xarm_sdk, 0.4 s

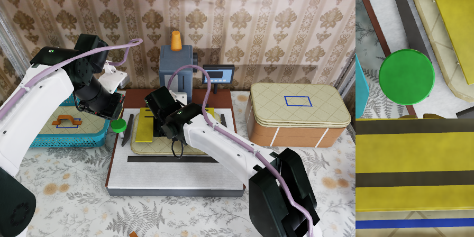R 510 23 92, 64 0 -76, 0 -100 0, 79. L 467 191 197, 34 -13 -93, -35 -94 0, 0. Camera 8 -4 704, 66 3 -75, 2 -100 -2
right.set_servo_cartesian([510.1, 23.2, 91.9, 180.0, -40.1, 0.1])
right.set_gripper_position(719)
left.set_servo_cartesian([467.0, 190.5, 197.4, -179.9, -21.5, -20.7])
left.set_gripper_position(0)

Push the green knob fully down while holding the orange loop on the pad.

right.set_servo_cartesian([465.5, 12.7, 154.0, 179.3, -41.3, 0.6])
right.set_gripper_position(730)
left.set_servo_cartesian([466.3, 190.7, 197.3, -180.0, -21.3, -20.5])
left.set_gripper_position(3)
